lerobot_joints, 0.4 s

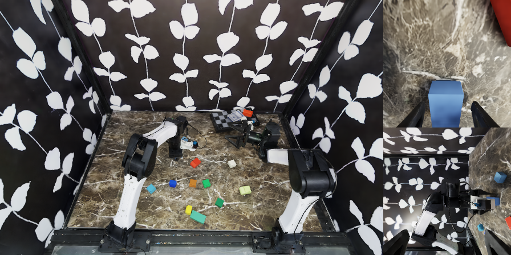R joints 4 108 53 54 -68 90, 422 -131 214, 34 94 -1, -2 0 -100, 93. L joints -24 134 106 -63 -1 60, 409 127 24, 0 1 -100, -99 -12 0, 58. Camera -125 52 898, 64 -1 -77, 0 -100 1
{"right_j1.pos": 3.8, "right_j2.pos": 108.0, "right_j3.pos": 52.9, "right_j4.pos": 53.9, "right_j5.pos": -68.3, "right_j6.pos": 89.8, "right_grip.pos": 100, "left_j1.pos": -23.8, "left_j2.pos": 133.7, "left_j3.pos": 106.2, "left_j4.pos": -62.7, "left_j5.pos": -0.9, "left_j6.pos": 59.7, "left_grip.pos": 63}

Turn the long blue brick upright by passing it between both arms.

{"right_j1.pos": 3.8, "right_j2.pos": 108.0, "right_j3.pos": 52.9, "right_j4.pos": 53.9, "right_j5.pos": -68.3, "right_j6.pos": 89.8, "right_grip.pos": 100, "left_j1.pos": -23.7, "left_j2.pos": 134.6, "left_j3.pos": 107.2, "left_j4.pos": -63.1, "left_j5.pos": -0.7, "left_j6.pos": 60.7, "left_grip.pos": 0}
